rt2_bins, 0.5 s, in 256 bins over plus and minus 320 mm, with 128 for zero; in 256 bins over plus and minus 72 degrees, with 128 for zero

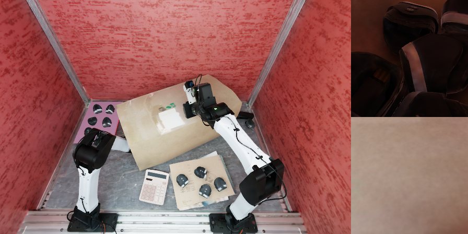R 428 -107 295, 71 33 -62, 42 -91 -1, 0. L 434 22 37, 43 -79 -43, -88 -48 0, 36. Camera -122 -45 878, 64 -1 -77, 0 -100 1

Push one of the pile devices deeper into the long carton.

0 128 128 128 128 128 128 255 114 146 133 124 125 122 156
